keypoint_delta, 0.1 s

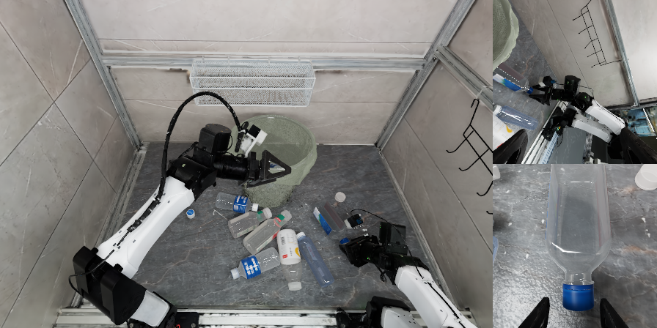R 359 830 348, -26 78 57, 91 1 41, 49. L 85 499 392, 96 26 4, 26 -87 -43, 89. Camera 874, 1 76 65, 100 -1 0

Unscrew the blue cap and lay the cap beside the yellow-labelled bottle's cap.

R499508506503497508504496506 L501499500501497499497505502
